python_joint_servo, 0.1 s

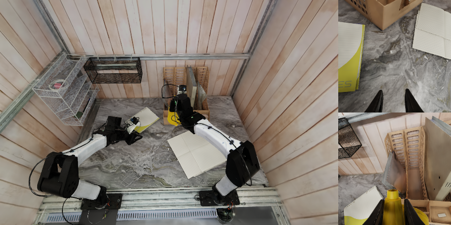R joints 32 90 74 -4 21 20, 449 -98 286, 93 16 -33, 9 -97 -21, 30. L joints -13 84 49 -17 34 21, 326 129 108, 36 -66 -67, -76 -61 20, 34. Camera -133 -50 879, 64 -1 -77, -3 -100 -1
right.servo_j([0.559, 1.573, 1.297, -0.076, 0.368, 0.346])
right.gripper.move(0.030)
left.servo_j([-0.232, 1.471, 0.851, -0.302, 0.592, 0.371])
left.gripper.move(0.034)

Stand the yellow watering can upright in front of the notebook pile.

right.servo_j([0.586, 1.421, 1.124, 0.131, 0.231, 0.361])
right.gripper.move(0.000)
left.servo_j([-0.187, 1.534, 0.894, -0.355, 0.778, 0.280])
left.gripper.move(0.035)
